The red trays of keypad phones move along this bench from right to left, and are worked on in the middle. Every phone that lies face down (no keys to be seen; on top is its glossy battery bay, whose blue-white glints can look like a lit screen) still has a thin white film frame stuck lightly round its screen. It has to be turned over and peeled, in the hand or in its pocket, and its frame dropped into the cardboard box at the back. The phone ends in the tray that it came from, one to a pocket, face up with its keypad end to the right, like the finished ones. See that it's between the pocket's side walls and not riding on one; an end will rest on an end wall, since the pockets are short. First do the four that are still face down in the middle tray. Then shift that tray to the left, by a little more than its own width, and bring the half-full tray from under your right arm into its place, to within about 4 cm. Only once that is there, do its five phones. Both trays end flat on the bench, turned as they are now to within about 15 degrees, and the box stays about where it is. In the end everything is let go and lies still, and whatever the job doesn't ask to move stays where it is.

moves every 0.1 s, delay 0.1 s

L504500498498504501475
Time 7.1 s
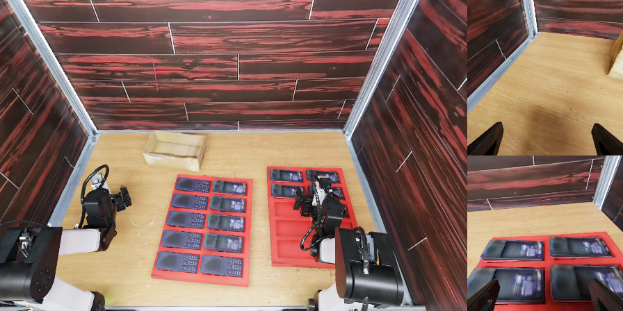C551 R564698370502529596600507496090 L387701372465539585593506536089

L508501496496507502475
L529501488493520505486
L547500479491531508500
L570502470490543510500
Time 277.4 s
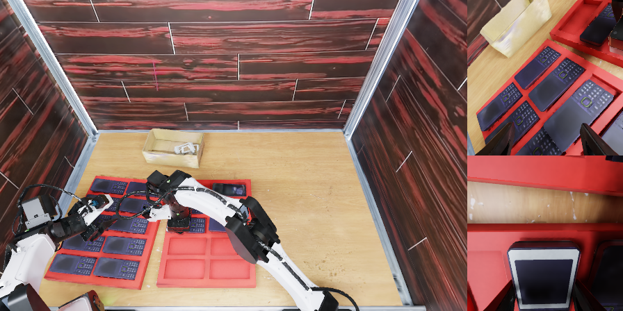C551 R454713344491600499500501600053 L400691347542560568562535430065

R499502501
hold
hold
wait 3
R499499500500500500514
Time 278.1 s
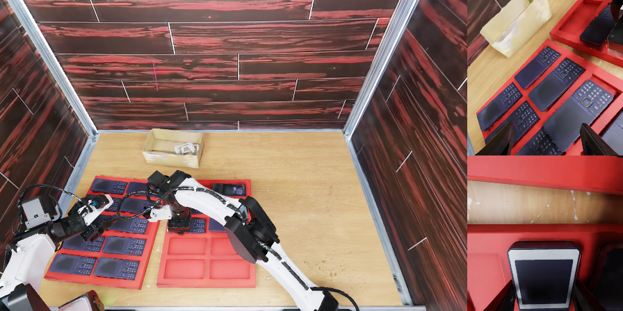C551 R454714344491600499500501600054 L400691347542560568562535430065

R499499500500500500510
R500500500500500500509
hold
R501502499
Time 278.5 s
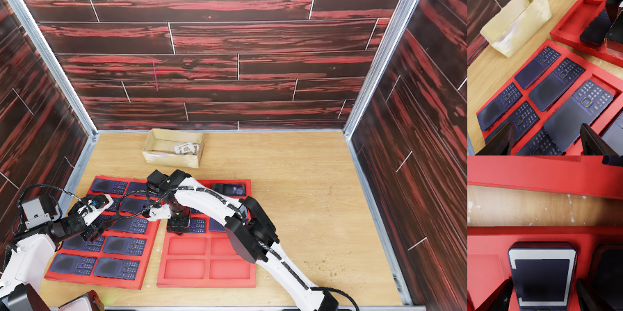C551 R453713344490599499500501600064 L400691347542560568562535430065

R502502499
R501495499501500500500
R501488499501500501500
R501478499503500503500
R501468499504500505500
R501469499504500505500
R500470500504500505500
R503475501502508504500
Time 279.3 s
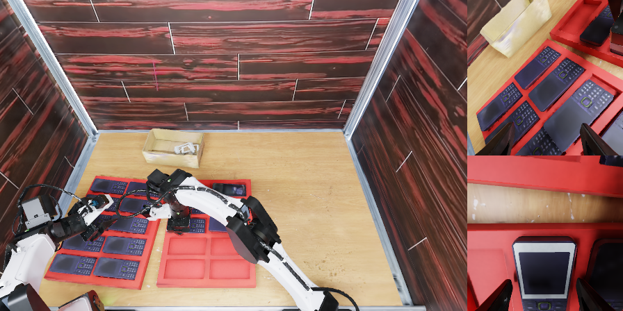C551 R454711344489599500500500600064 L400691347542560568562535430065

R507481500500516503500
R512484500496536502500
R514482501495553503500
R510480502494567504500
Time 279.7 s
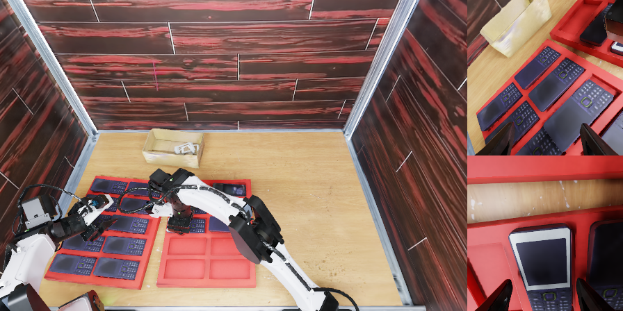C551 R457711343490600499519503598064 L400691347542560568562535430065

R506479502494575505500
R501479503494579506500
R499481502493581507500
R499486503494572506500
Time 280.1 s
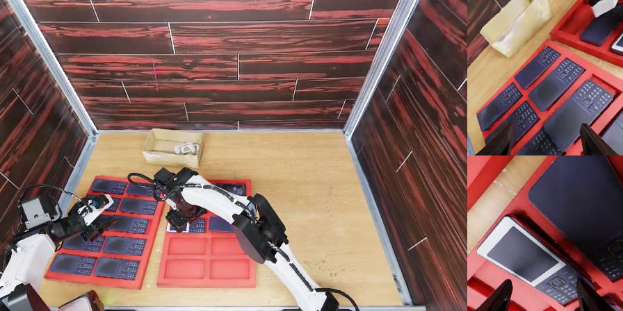C551 R459710343490600499577508563064 L400691347542560568562535430065

R498491503495564504500
R498492504497545503466
R498494503499529502466
R499493503501516502483
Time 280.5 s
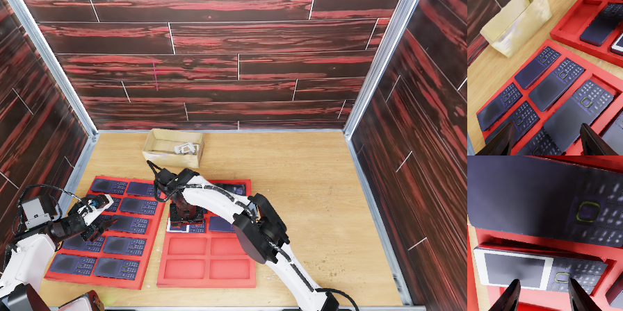C551 R459711343489599499599511512039 L400691347542560568562535430065

R500493503502509501500
R500493503502505501500
R501493502502504501500
R501493502502503501500
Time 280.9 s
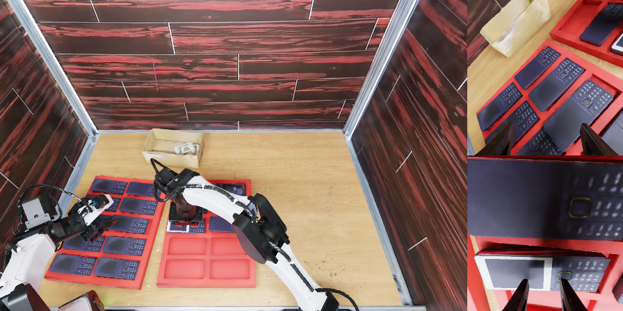C551 R458711343488599498599512502030 L400691347542560568562535430065

R501493502502502501500
R501492503
R500492503
R500492503
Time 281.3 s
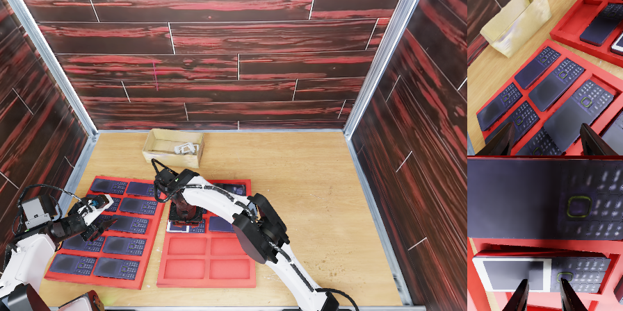C551 R458711343488599498599512501030 L400691347542560568562535430065

R500492502
R501494502
R501497501
hold
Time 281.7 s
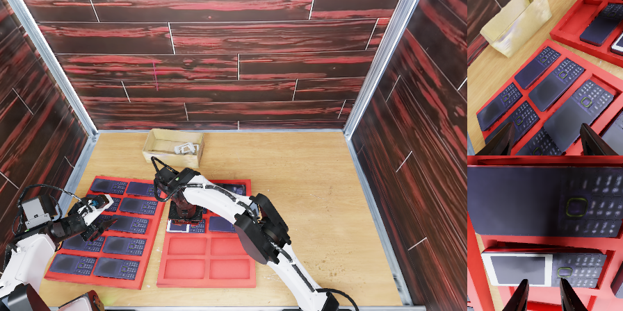C551 R458709344487599500599513500030 L400691347542560568562535430065

R501502500
R500502500
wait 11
R500502500
R500506500500500499500
R501509500499500498500
R501515499498500497500
R501521499497500496500
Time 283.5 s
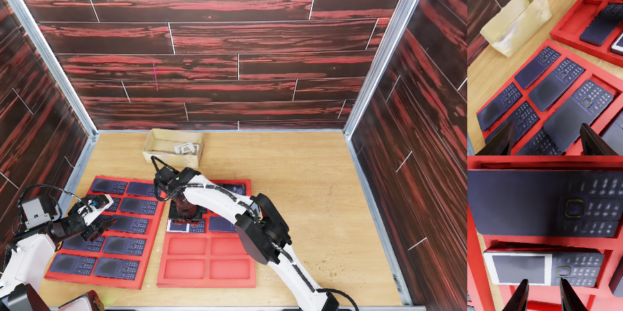C551 R458708344487599501599513500030 L400691347542560568562535430065

R502522499497500496500
R502519499497500496500
R501512499
R501508500
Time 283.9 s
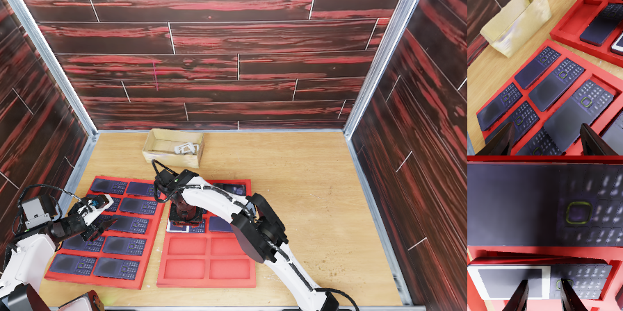C551 R458713344489599499599511500030 L400691347542560568562535430065

R501508499
R502508499
R502508499
R502508499
R502508499499500498470
R502508499499500499469
